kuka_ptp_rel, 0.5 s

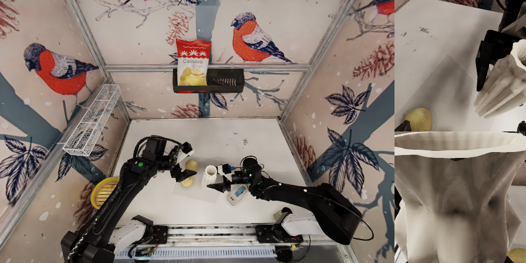R joints 39 79 27 40 -49 -11, 190 12 192, 2 99 -13, 100 -2 4, 58. L joints -21 62 58 -41 41 32, 229 97 265, 26 -81 -53, -95 -32 2, 90. Camera -111 71 887, 64 -1 -77, -1 -100 0

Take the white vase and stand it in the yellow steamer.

R: PTP_REL {A1 -5.19, A2 12.25, A3 12.57, A4 -2.43, A5 -5.12, A6 -2.72}
R: GRIP(40.1)
L: PTP_REL {A1 -0.09, A2 -0.04, A3 -0.01, A4 -0.14, A5 -0.35, A6 -0.26}
L: GRIP(89.9)
